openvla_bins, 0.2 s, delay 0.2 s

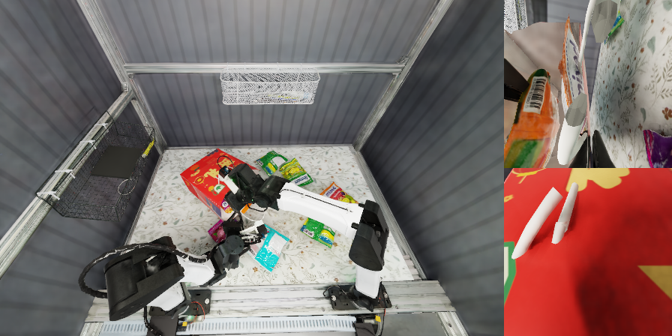R -75 107 707, -52 17 84, 65 -56 52, 51. L -57 177 725, 7 -68 73, 13 73 67, 2. Camera 797, 0 -63 -78

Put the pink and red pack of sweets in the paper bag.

129 127 128 129 128 129 178 128 128 128 128 128 129 0
